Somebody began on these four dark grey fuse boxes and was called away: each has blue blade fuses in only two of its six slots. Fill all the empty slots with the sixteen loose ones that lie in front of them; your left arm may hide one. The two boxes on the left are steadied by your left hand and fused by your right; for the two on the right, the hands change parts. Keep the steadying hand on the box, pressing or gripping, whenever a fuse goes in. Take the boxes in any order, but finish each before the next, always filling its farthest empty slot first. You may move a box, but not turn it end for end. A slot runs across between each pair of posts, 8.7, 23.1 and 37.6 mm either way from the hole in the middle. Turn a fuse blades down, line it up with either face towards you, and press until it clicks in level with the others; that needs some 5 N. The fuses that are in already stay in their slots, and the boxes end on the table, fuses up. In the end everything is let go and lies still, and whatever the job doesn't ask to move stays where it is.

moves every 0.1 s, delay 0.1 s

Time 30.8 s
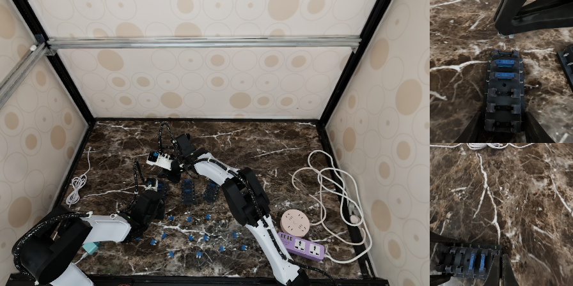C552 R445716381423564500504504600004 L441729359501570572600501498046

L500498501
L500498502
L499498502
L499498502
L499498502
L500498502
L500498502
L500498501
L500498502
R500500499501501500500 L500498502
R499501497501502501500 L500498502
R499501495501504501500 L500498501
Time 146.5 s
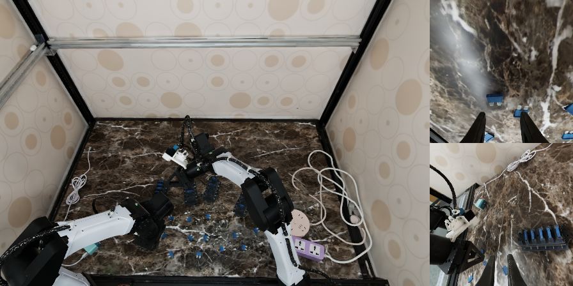C552 R458700362414543474504558581015 L447728321503600502529497596037

L499503497
L500502497
L500501498
hold
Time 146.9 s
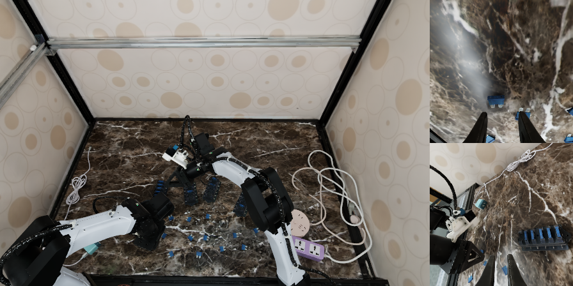C552 R458700362414543474504558581015 L447728321503600501529498596034

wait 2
L498502498499499500500
L497504497498498501500
L496508495497498502500
L494511493495498503500
L494511493495499503500
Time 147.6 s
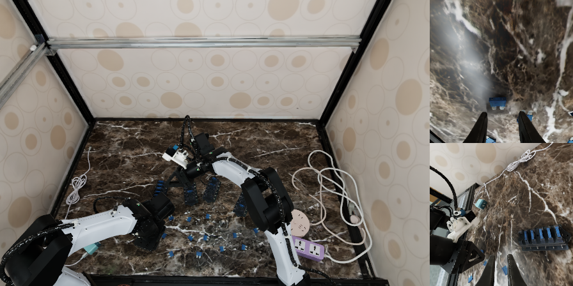C552 R458700362414543474504558581015 L447729320501600500528500596034

L494510493496499503500
L495506494497499502500
L496504496
L496503496
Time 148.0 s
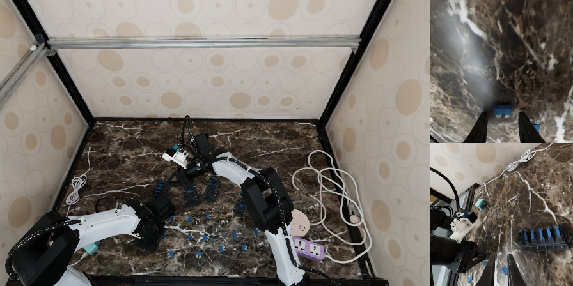C552 R458700362414543474504558581015 L446731320499600497528503596034

L496503496
L496503496
L496503496
L496503496
L496503496
L496503496
L497503496
L497503495
L497503495
L497503496
L497503496499500501494
L497503496499500501494
L496503495498500501489
L495503494498500502489
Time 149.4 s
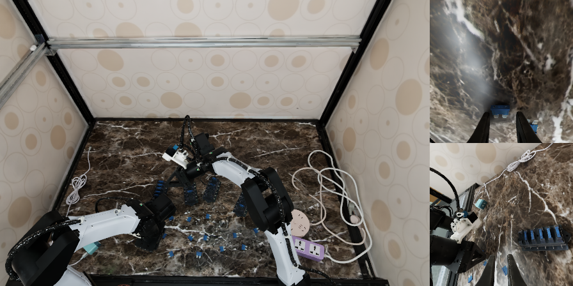C552 R458700362414543474504558581015 L446732320500600498527502596027

L495502494498501502489
L496501493497501502489
L496501494497501502491
L495501494498500502493
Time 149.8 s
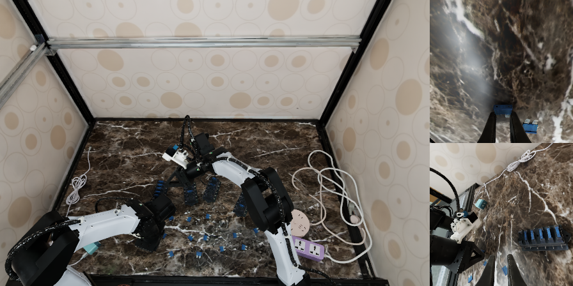C552 R458700362414543474504558581015 L446732320500600498527502596015

L495501494498500502495
L495501494497500502495
L495499494497500502504
L495497494498500502500
